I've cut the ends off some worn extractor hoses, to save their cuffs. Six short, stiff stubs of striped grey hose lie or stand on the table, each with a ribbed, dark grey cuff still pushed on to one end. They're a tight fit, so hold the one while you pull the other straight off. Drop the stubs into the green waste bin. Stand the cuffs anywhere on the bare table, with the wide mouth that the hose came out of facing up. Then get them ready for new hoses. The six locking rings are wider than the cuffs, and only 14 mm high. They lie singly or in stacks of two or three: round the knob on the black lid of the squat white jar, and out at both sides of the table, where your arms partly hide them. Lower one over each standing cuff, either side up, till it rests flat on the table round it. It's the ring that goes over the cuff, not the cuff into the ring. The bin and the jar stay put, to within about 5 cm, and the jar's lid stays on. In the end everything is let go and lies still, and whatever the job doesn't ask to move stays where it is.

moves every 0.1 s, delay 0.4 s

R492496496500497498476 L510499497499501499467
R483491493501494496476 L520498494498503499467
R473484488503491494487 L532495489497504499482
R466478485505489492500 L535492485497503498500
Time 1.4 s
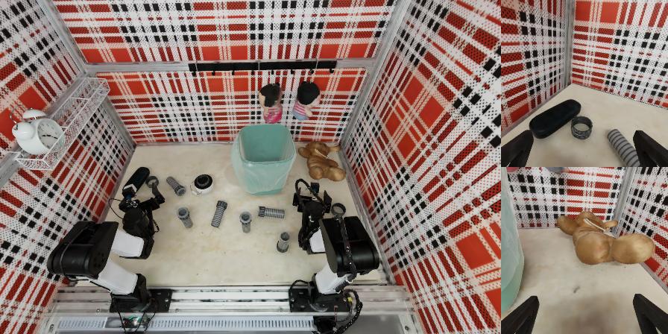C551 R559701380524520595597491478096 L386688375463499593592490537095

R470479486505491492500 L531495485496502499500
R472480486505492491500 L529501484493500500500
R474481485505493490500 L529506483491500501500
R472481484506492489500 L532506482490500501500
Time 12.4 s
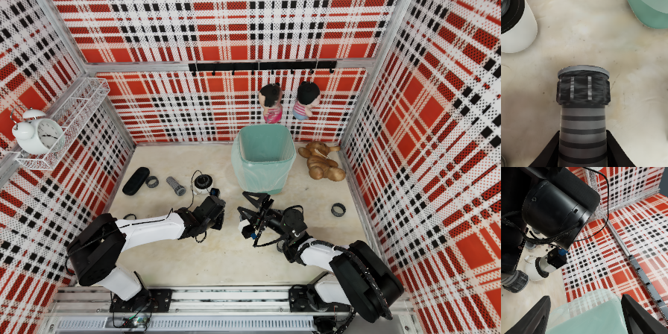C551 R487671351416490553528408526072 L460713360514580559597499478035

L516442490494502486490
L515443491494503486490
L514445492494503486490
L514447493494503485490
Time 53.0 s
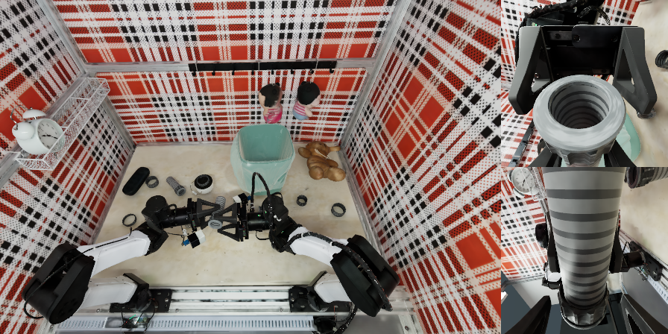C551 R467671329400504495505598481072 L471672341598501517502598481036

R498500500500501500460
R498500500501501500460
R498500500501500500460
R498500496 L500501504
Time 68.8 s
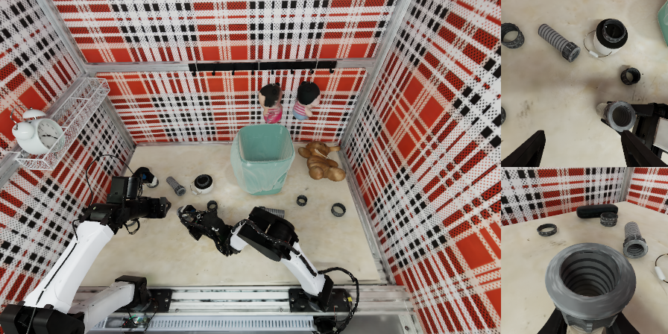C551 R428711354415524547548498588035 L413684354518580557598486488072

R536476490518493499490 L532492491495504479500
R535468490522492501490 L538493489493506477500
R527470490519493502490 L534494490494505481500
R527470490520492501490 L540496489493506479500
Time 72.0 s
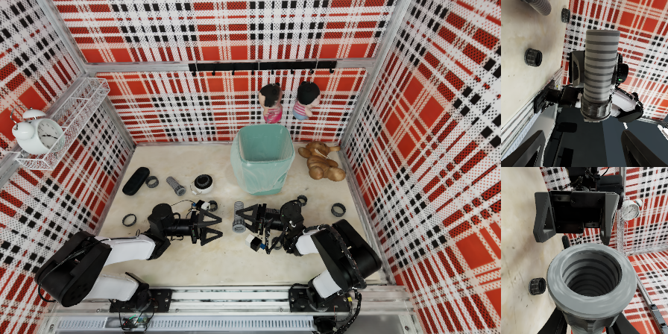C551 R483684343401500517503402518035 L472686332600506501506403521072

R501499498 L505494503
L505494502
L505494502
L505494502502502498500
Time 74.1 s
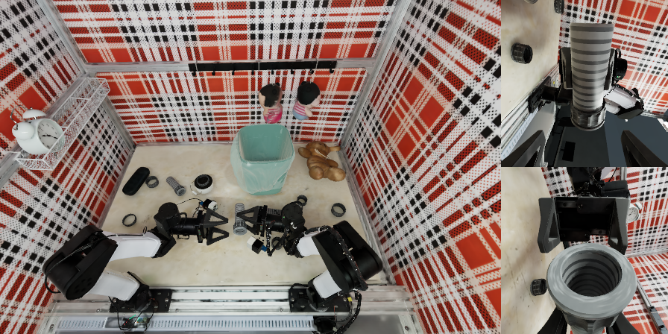C551 R484684341401500516502402518035 L479683329600504495505402519072

L513500510500495501500
L507503510499495501460
L504505508498496502460
L501504504499497501460
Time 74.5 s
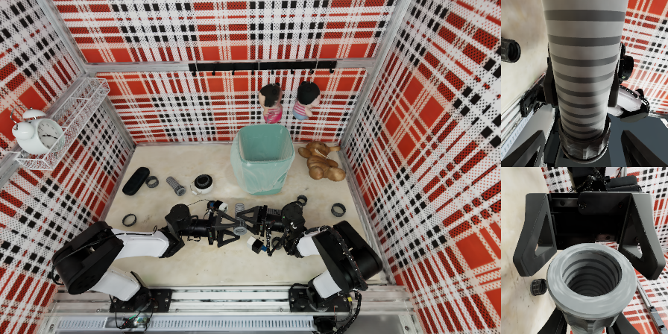C551 R484684341401500516502402518035 L487682328600504495505402518072

L500501504500497500460
L500501504500497500460
L500501504500497500460
R499502504 L501500500
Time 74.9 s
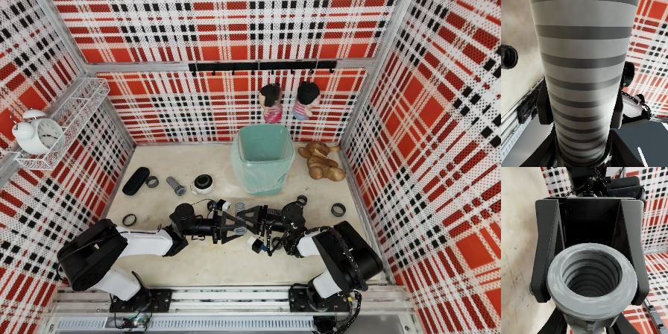C551 R484684341401500517503402517035 L490682329600504497505402518045

R499502508 L500500495
R499503512 L500499490
R498503516 L498498485
R500501518 L495496481
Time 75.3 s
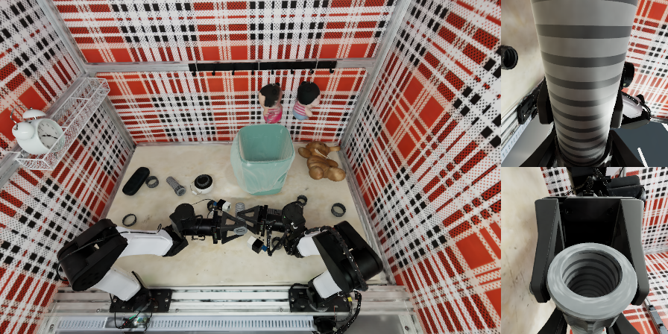C551 R484684342401500517503402517035 L490682329600504498505402518045

R503500520 L493493478501503499490
R506501520 L491494478501504499490
R508503520499503500490 L489496479500504500490
R519504523497506500490 L481498479501504500490
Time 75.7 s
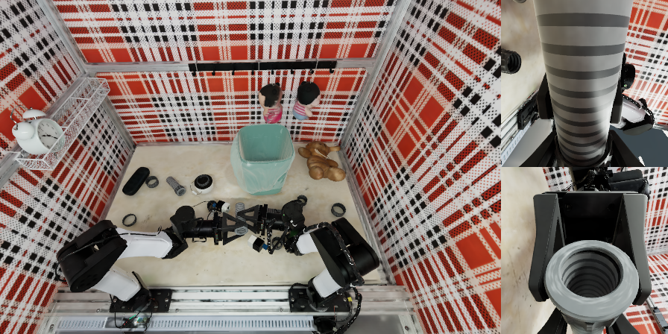C551 R484685343401501514502402519035 L491683329600506503505402519045

R529504526496508500490 L472499478502504501490
R535491531490513501490 L465506485505502504490
R532477527486513503490 L462513497508499508490
R513473508487505504490 L474517503507498510490
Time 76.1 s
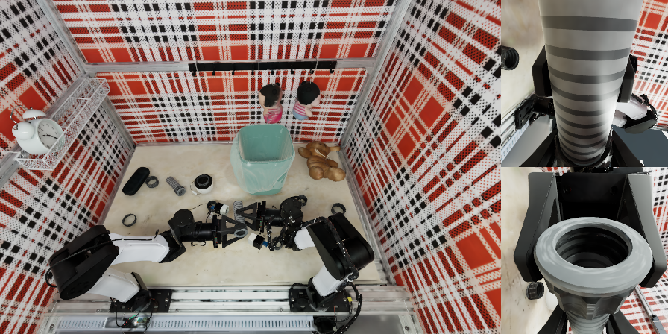C551 R483684343400499508502401516036 L490682327600506505505402519045

R507466505486504505490 L477526504506498512490
R507465510483506505490 L477530504506497514490
R509462513482507505490 L474530507507496514490
R510458517481508506490 L473528508508495515490
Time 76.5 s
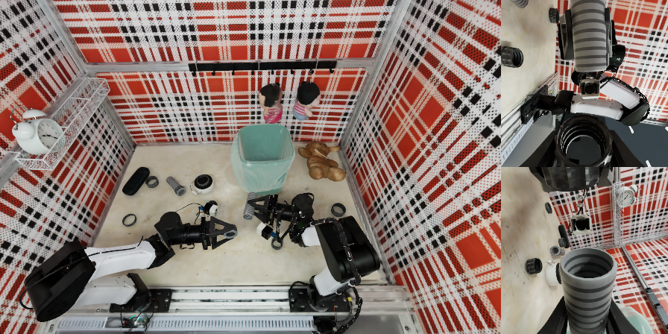C551 R493680352402499522506402521036 L481679326599506509505401513045

R510461520479509506490 L472528509509495515490
R510465521478510506490 L473529509508494515490
R511466524478510506490 L472529510508494516490
R512466528478511506490 L471529511509493516490
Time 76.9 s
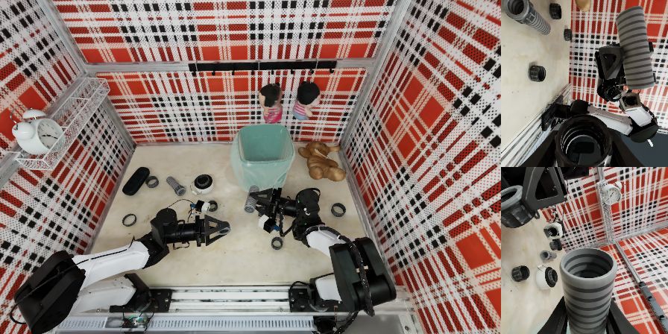C551 R495668352403496525512405530036 L475684331597516517515401506045

R511469529479510506490 L472527509508494515490
R512472532479511507490 L471526510509494515490
R512474535478511507490 L469527510509493516490
R511479534481510506490 L472525508508494515490
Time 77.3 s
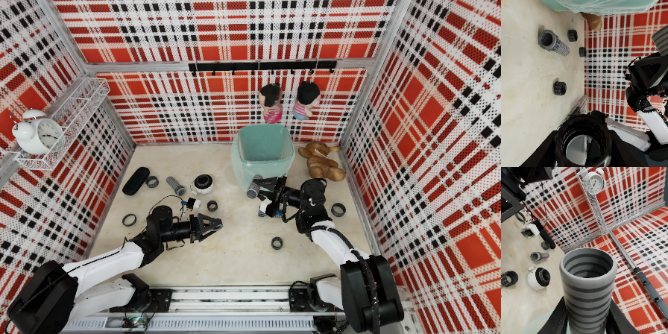C551 R498655357406495533520412543036 L467689337593526527527404498045

R510485540480510506490 L471524508508494515490
R510492544478510507490 L470524509508494516490
R510494542480509506490 L472522508507494515490
R510495544481510507490 L471521507508494515490
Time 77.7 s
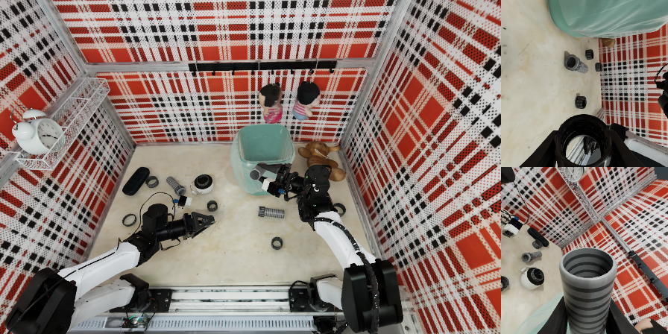C551 R501645365409496542529421554036 L459694342586534539540409493045

R510496546482510507490 L470521507508494515490
R509498545483509507490 L470520507508494514490
R509502548483510506490 L471519508508494515490
R509504548483510506490 L471518508508494515490
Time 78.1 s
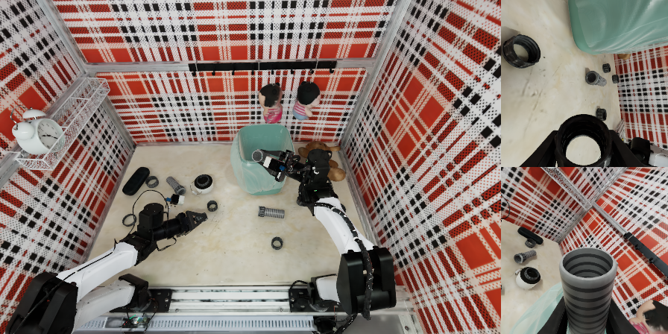C551 R503641377413499549537433564036 L451699348577542549553416489045

R508504548484509506490 L471517509507494515490
R509505547484509507490 L466519511508493517490
R509507546484509507490 L462519513509492519490
R507505533488507505490 L471516508508494515490
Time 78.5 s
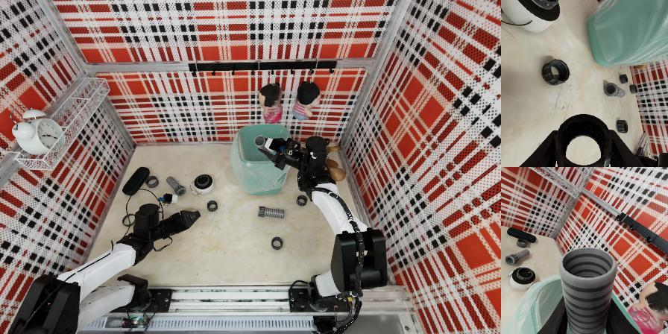C551 R505641390417503556545445571035 L442702352566546559564425487045

R506502526491506505490 L470513510509494515490
R505499521493505504490 L467511513511493517490
R504496518495504503490 L472509511509494513490
R504497514497503502528 L470508512510494515490
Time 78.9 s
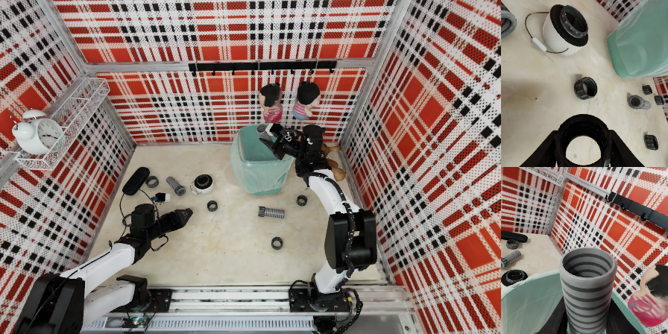C551 R507643403421508561553459574035 L432706357552550569576436488045

R503500509498503502528 L467506514511493517490
R503500508498502502524 L473505511509494514490
R503500507 L470505512510493515490
R502500507 L466503514511492517490
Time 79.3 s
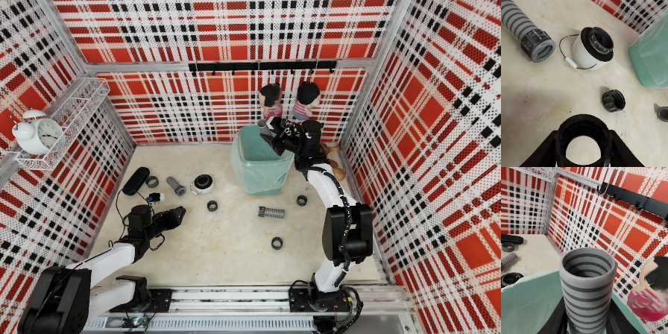C551 R507643408423510563557465574037 L422710362539551577586449490045

R500502497497500502510 L458505517512490520490
R497504485496498503510 L455503518513489522490
R493506470493496503506 L459499518513490522490
R491505456492494504500 L462495517513491521490
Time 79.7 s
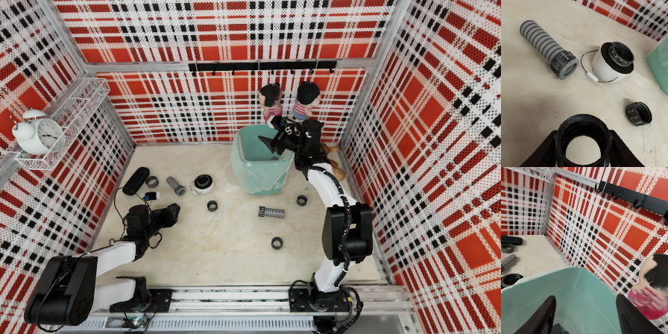C551 R508643409424510564558467574062 L413712367525549583593463495045

R491496454494493504500 L469492514512493518490
R488492450494492505500 L475493512511494516490
R484497448493491506500 L480495510509495514490
R482506446490491506500 L482497509508495513490
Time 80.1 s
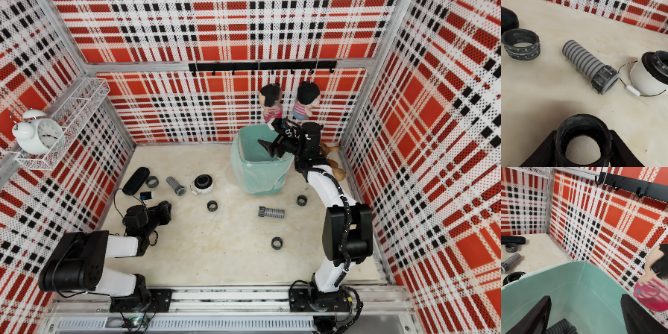C551 R508648407424513563559473576071 L402716372508547588598480502045

R482510446489490506500 L486500507507497509490
R483511448489490506500 L491502505506498506490
R485510453490491506500 L494501504505499504490
R484513454489490506500 L496499503505500503490
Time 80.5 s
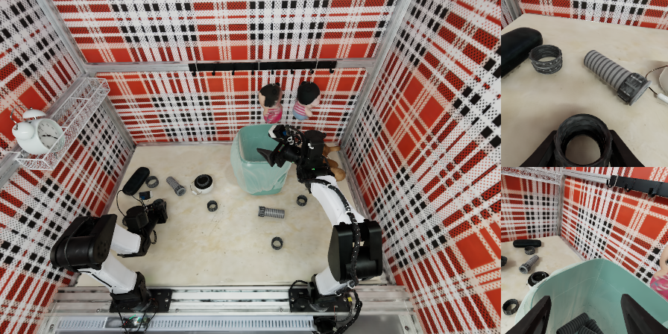C551 R506647394421513559557481580072 L395718375496542591599494508045

R483515454489490507500 L497498502505500502490
R485513461491491506500 L498499502504501502490
R486511464492491506500 L498498501503501501490
R488507469494491507500 L498497501503501501490
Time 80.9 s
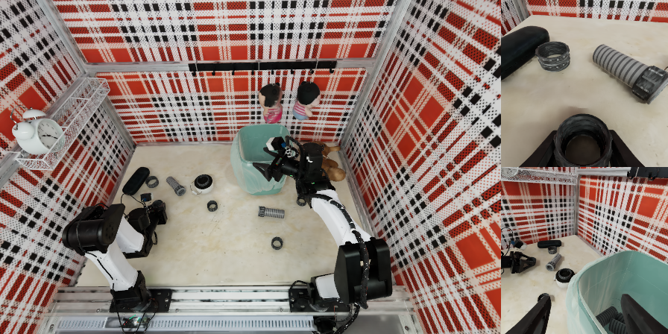C551 R502650381416515552552493585072 L392721376491540591599499510045

R488508470494491506500 L499497500
R490505474496492505500
R491502477497493505500 L499500499501501501524
R492501479498493505500 L499500499501501501524
